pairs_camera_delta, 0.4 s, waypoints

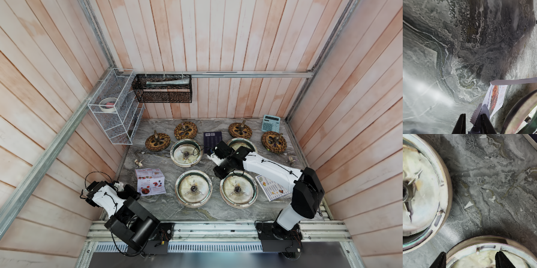R 95 196 851, -23 45 87, 72 -52 46, 45. L -319 312 823, 33 26 91, 52 -85 5, 12. Camera 907, -2 -64 -77

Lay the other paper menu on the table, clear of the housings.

R: position x=-8 y=+3 z=+4 rotation rx=+0.5 ry=-0.3 rz=-0.4 grip=+1 | L: position x=+4 y=+25 z=+8 rotation rx=+1.1 ry=+0.3 rz=+1.1 grip=-12
